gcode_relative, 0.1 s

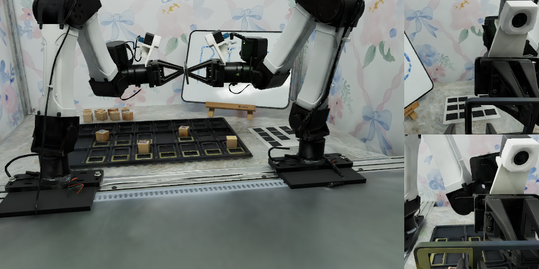R 213 -30 222, 8 100 2, 100 -8 2, 11. L 271 -3 219, -9 -99 9, -100 8 -2, 27. Camera -756 90 373, 93 -15 -32, -16 -99 0

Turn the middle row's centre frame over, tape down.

T1 G91 G1 X0.0 Y0.1 Z0.9 A0.0 B0.0 C-0.3 S0.0
T2 G91 G1 X0.4 Y0.3 Z0.2 A0.1 B0.3 C-0.1 S26.8
